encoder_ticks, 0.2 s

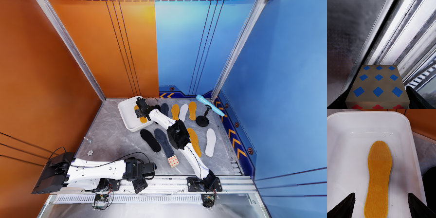R joints 43 145 130 -30 9 8, 501 122 108, 63 36 -69, 50 -86 1, 76. L joints -81 85 46 -52 6 -21, 16 83 35, -10 1 -99, -86 -51 8, 80. Camera -61 -64 788, 65 0 -76, 0 -100 -1
2534,3701,3527,1712,2146,2144,76,1127,3021,2575,1458,2121,1812,80

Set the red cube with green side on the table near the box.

2527,3581,3366,1737,2158,2161,76,1128,3018,2568,1461,2121,1818,69
